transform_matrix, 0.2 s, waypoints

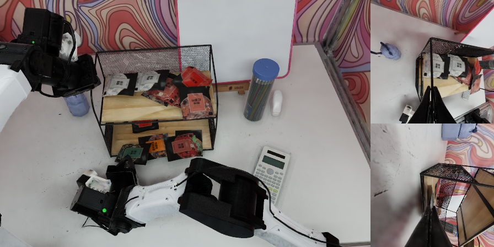R 290 130 37, 95 -8 -29, 29 4 96, 2. L 394 182 241, 51 -32 -80, 0 -93 37, 4. Camera -120 -1 790, 57 -3 -82, -6 -100 -1
right matrix: 0.061 0.292 0.954 0.290 0.996 0.041 -0.076 0.130 -0.061 0.956 -0.288 0.037; gripper: 0.002
left matrix: 0.860 -0.001 0.511 0.394 0.190 -0.928 -0.321 0.182 0.474 0.373 -0.798 0.241; gripper: 0.004

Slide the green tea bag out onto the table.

right matrix: -0.048 0.305 0.951 0.231 0.999 0.026 0.042 0.144 -0.012 0.952 -0.306 0.057; gripper: 0.001
left matrix: 0.869 -0.002 0.495 0.392 0.180 -0.930 -0.320 0.182 0.460 0.367 -0.808 0.237; gripper: 0.000
